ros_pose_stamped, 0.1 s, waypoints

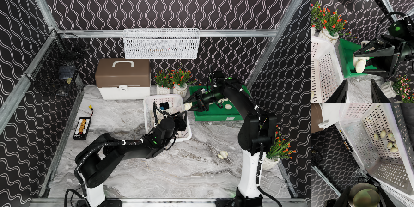R 426 -105 190, 1 82 -57, -42 -52 -74, 41. L 369 -68 199, 83 -54 -13, -34 -69 64, 37. Camera -124 56 884, 63 0 -78, 0 -100 0
right_pose: {position: {x: 0.4261, y: -0.1054, z: 0.1901}, orientation: {x: -0.865, y: 0.195, z: 0.097, w: 0.452}}
right_gripper: {position: 0.0415}
left_pose: {position: {x: 0.3693, y: -0.0681, z: 0.1994}, orientation: {x: 0.751, y: 0.051, z: 0.528, w: 0.392}}
left_gripper: {position: 0.0373}

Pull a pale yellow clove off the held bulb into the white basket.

right_pose: {position: {x: 0.4264, y: -0.1059, z: 0.1897}, orientation: {x: -0.865, y: 0.193, z: 0.096, w: 0.453}}
right_gripper: {position: 0.0337}
left_pose: {position: {x: 0.3932, y: -0.0833, z: 0.1992}, orientation: {x: 0.749, y: 0.050, z: 0.530, w: 0.395}}
left_gripper: {position: 0.0382}
